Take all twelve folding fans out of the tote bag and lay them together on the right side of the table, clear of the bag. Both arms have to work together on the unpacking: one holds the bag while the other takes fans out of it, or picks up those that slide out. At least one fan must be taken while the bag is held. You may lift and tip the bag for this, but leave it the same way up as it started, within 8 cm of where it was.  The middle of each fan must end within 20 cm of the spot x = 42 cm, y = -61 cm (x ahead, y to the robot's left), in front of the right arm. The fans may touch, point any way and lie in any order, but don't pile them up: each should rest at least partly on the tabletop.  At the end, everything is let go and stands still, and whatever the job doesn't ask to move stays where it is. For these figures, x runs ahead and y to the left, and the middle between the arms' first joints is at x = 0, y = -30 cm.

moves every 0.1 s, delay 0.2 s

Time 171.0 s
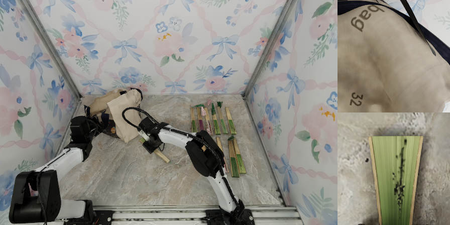C551 R474722365476595522567500574050 L405680387489533594452416524007

R501499500500500500460
R501499500500500500470
R501499500500500500476
R501499500500500500476
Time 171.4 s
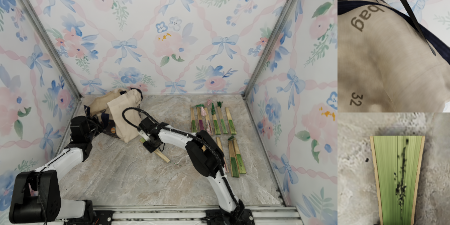C551 R474722365476595521567500574025 L405680387489533594452416524007

R501499500500500500476
R502484500 L500500500500500500514
R504469500 L500500500500500500507
R505458500 L500500500500500500505
R518456500501506501490 L500498500501500501509
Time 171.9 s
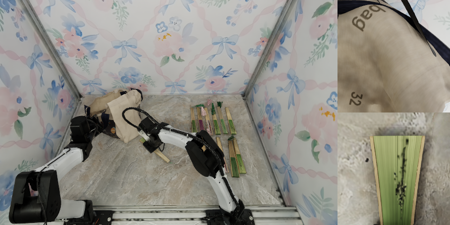C551 R474722365476595521567500574025 L405680387489533594451416524012

R530458500503513502490 L500498500501500501511
R536464500503516503490 L500498500501500501507
R542473501502519502490 L499498500501500501517
R543481503503520501490 L499499500501500501517
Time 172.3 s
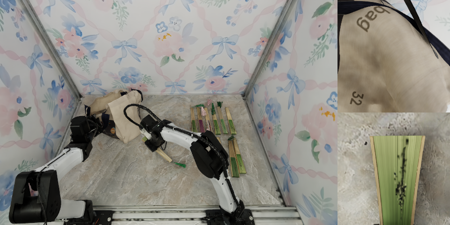C551 R479716363478595520570501571025 L405681387489534593451416525024

R544485503503520501490 L499499500501500501509
R544484505505521502490 L500499500
R543481507506521503490 L500498501
R542480508507521503490 L500497501
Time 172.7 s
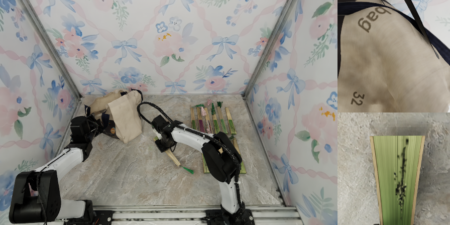C551 R494715361484596521582501557025 L405681386489534593451416525041

R542481508507521503490 L500496496
R543482507506521502490 L501495490
R543484506506521502490 L501494486500500501500
R543485506506521501490 L501489480
